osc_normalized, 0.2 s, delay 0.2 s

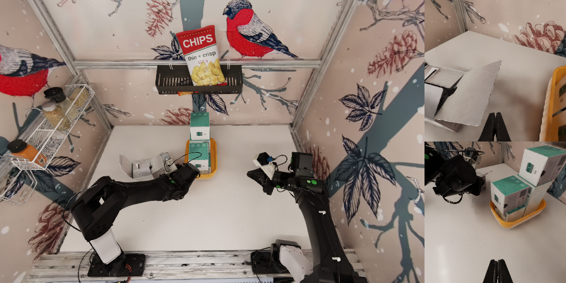R 250 -198 245, 45 78 -43, 87 -50 0, 0. L 368 145 121, 81 44 -37, 49 -87 2, 0. Camera -117 -47 874, 64 -1 -76, -2 -100 0

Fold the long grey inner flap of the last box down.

[0.000, 0.000, 0.000, 0.000, 0.000, 0.000, 1.00, -0.002, 0.000, -0.001, 0.000, 0.000, 0.000, 1.00]
